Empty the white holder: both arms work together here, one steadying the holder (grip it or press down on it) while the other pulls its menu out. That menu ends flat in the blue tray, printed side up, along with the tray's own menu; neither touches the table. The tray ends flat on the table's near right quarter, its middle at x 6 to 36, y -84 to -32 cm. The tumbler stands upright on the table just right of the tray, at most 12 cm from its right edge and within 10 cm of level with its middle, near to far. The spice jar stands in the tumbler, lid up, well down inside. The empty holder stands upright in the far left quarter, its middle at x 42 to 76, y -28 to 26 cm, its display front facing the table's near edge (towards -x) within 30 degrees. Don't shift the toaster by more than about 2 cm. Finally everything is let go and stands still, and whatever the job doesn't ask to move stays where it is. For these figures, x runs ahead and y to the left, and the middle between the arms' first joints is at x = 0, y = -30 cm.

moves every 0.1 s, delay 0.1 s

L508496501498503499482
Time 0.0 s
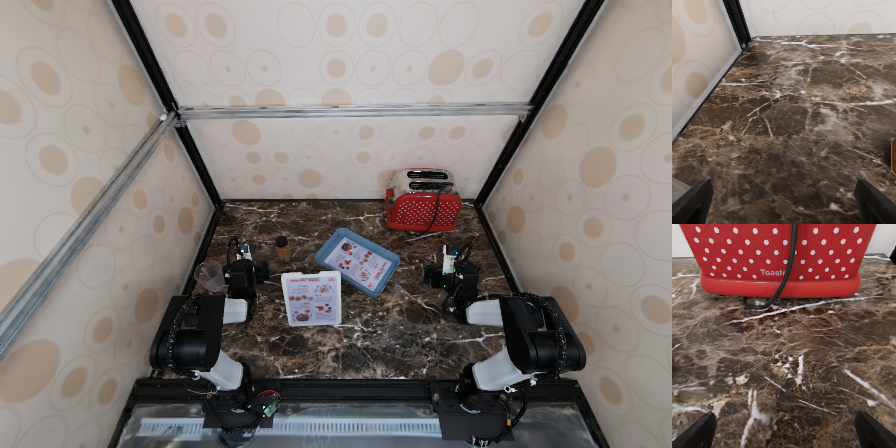C551 R588706378500548588600501499094 L421704379470542586595514527094

L515491502495505498482
L529482505491510495491
L538472509489514493500
L545471508483518491500
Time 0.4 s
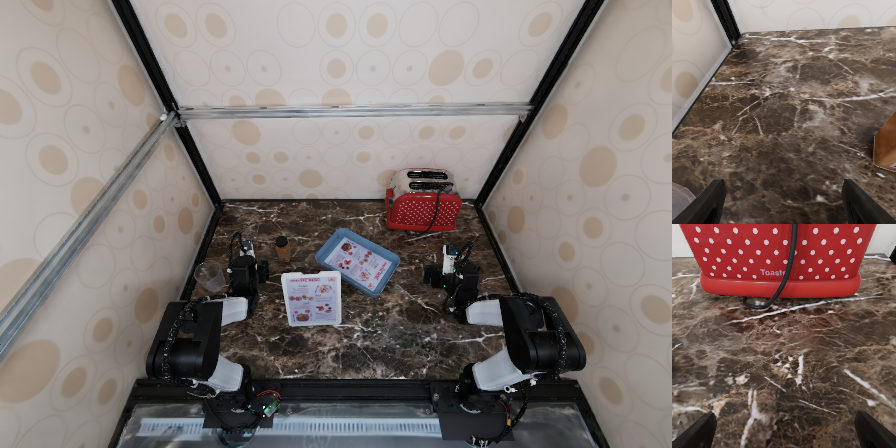C551 R588706378500548588600501499094 L425700380475546585597514521077

L547480502476521490500
L547485499474521490500
L547486498474520491500
L540491496479515493500
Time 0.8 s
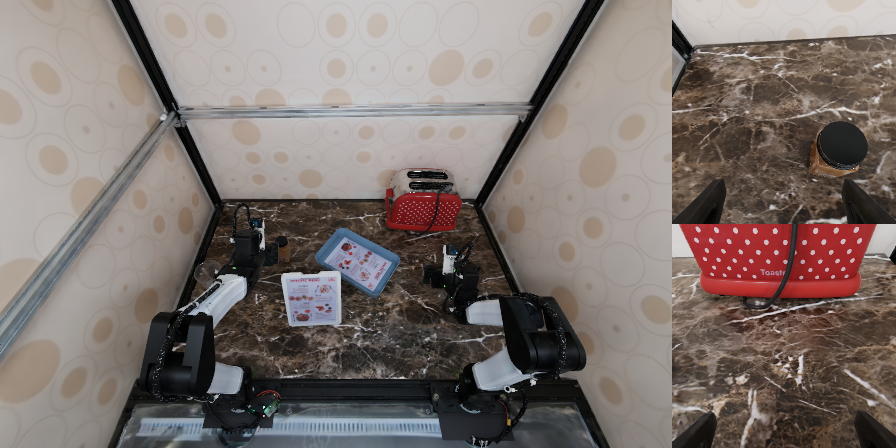C551 R588706378500548588600501499094 L439687386496558582600507501077

L531498496483510495500
L518507491487505497500
L509508492491502498500
L504504495494501499500
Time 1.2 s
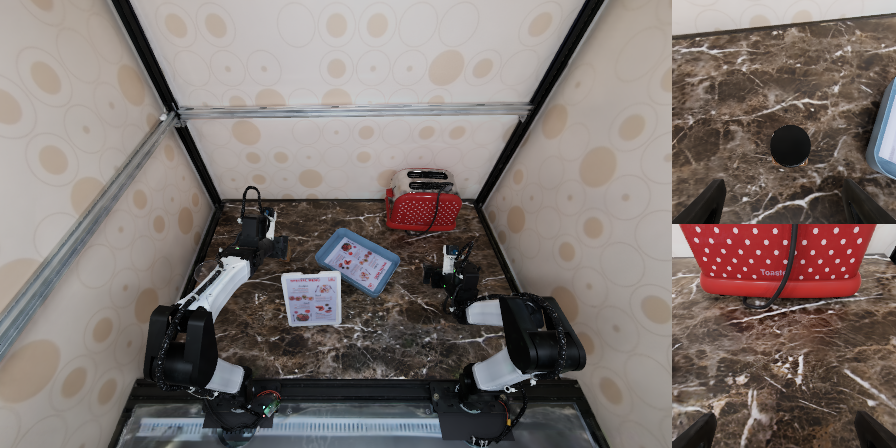C551 R588706378500548588600501499094 L448684387506568573599502489077

L503500498497501499500
L503498501
L503497501
L503497502
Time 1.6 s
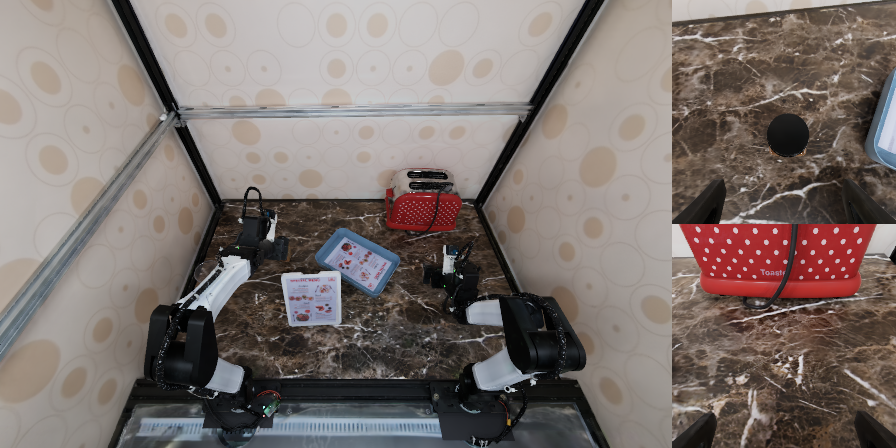C551 R588706378500548588600501499094 L448686385507571570599502489077

L502498501
hold
hold
hold
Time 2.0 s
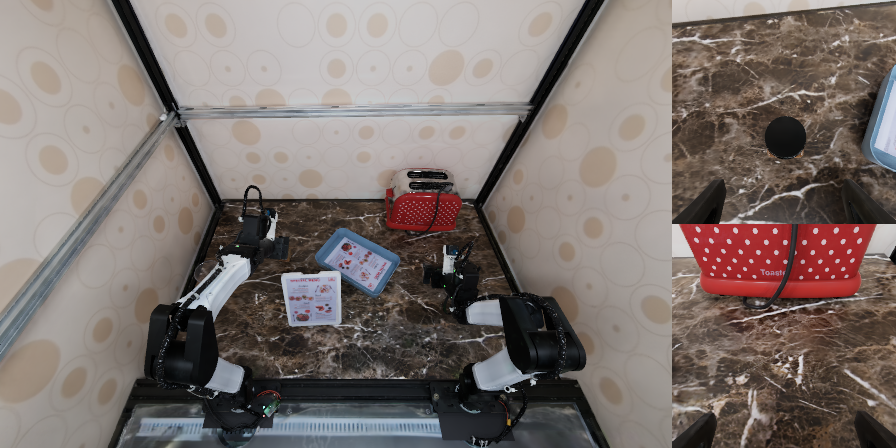C551 R588706378500548588600501499094 L448685386508571570599501488077

L501510507
L502520514
L504530524
L504531531
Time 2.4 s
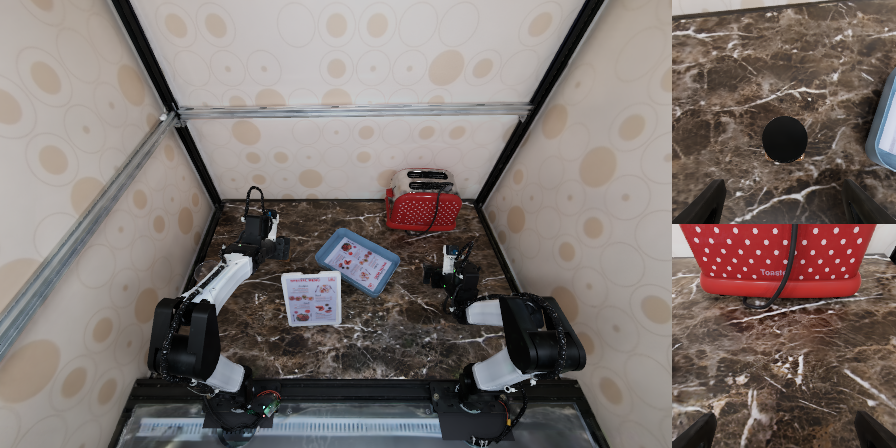C551 R588706378500548588600501499094 L449690387507573568599501488077

L504524530504499499500
L503513528506499499500
L502499522507499499500
L501491516507500500500
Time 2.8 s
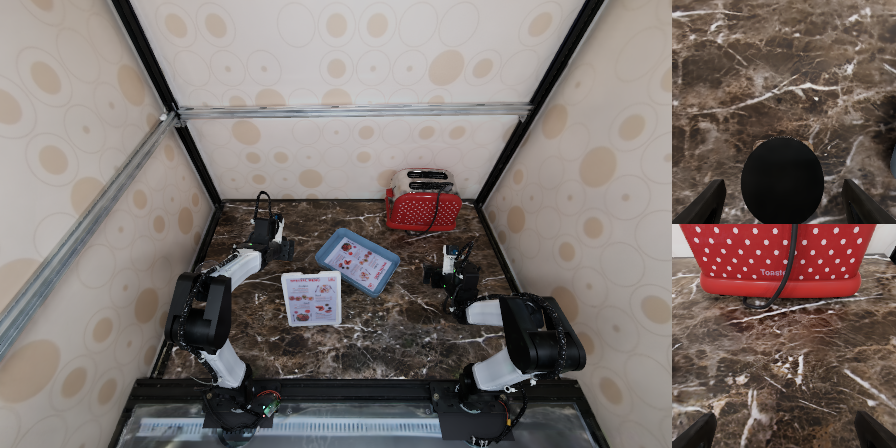C551 R588706378500548588600501499094 L450701394507575566599500489077

L500490510506500500500
L500493507505500500500
L500495505504500500500
L499496504503500500500
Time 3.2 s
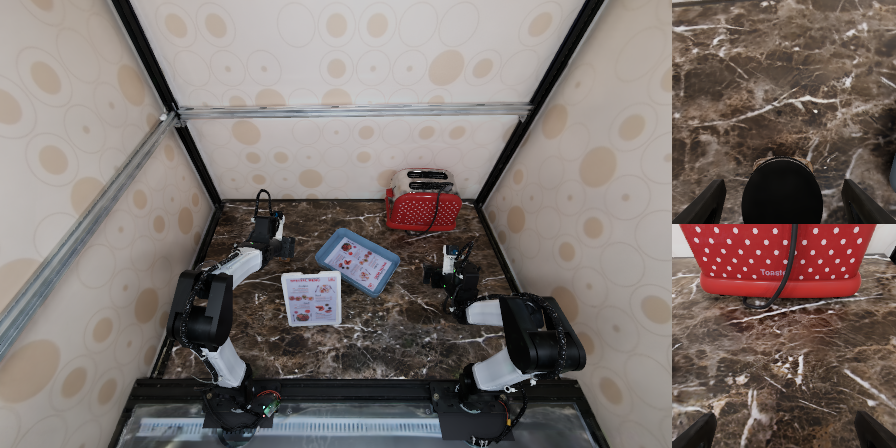C551 R588706378500548588600501499094 L450700396508572569599500489077

L499497503
hold
hold
hold
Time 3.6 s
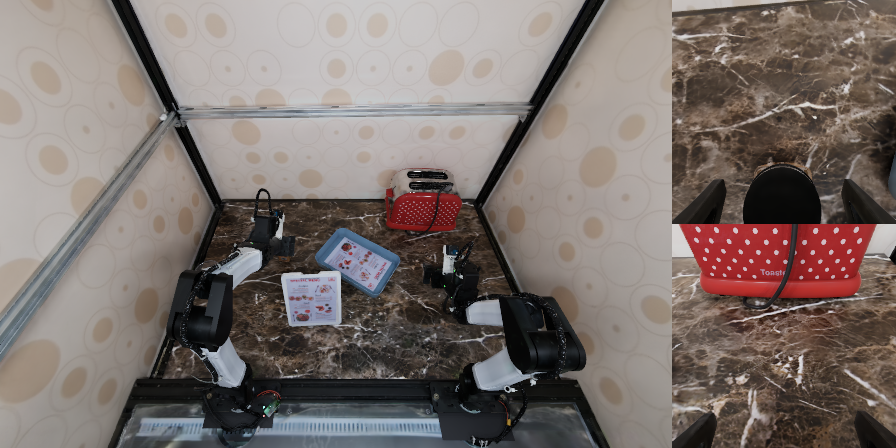C551 R588706378500548588600501499094 L450699397508571570599500489077

hold
L499501499
L499501499
L500501499
L500501499
hold
L499501499
L500501499500500500460
L500501499500500500460
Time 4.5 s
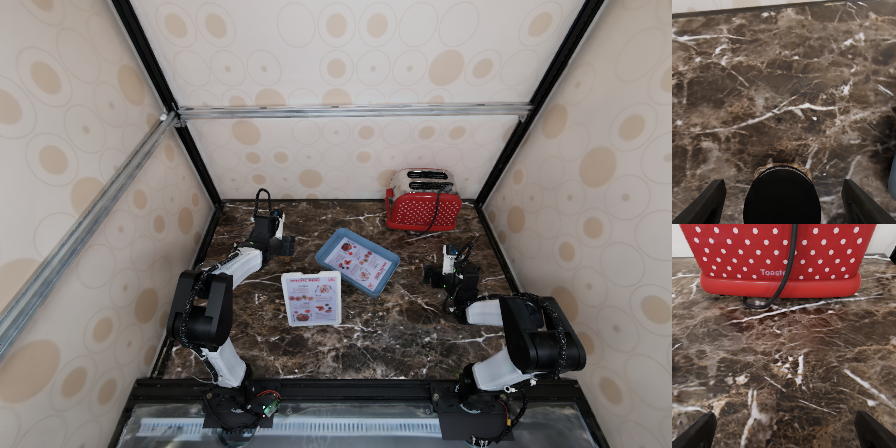C551 R588706378500548588600501499094 L450699397508571570599500489067

L500501499500500500460
L500502498499500500460
L500501499500500500460
L500501499500500500460
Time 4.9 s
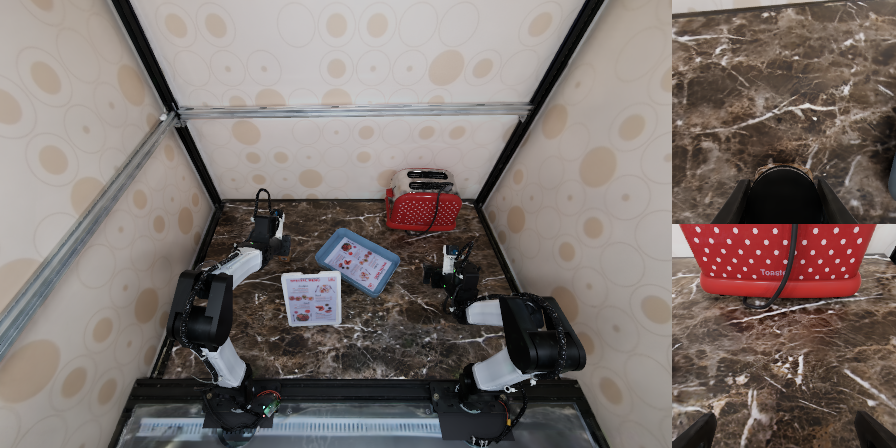C551 R588706378500548588600501499094 L450699397508570571599500489043

L498488497
L497474496
L490460488499497500490
L483447482500495500490
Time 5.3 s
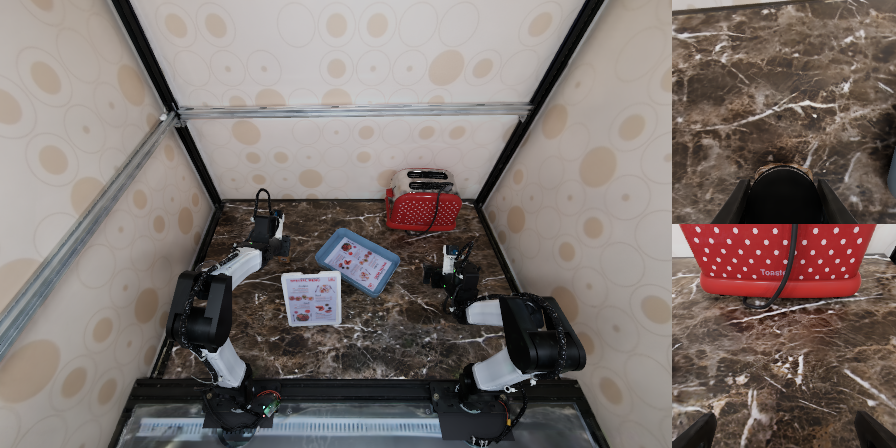C551 R588706378500548588600501499094 L450698396508572569599500489043

L469437472503491500490
L458435464505487500490
L452440456504485500490
L449449450502483500490
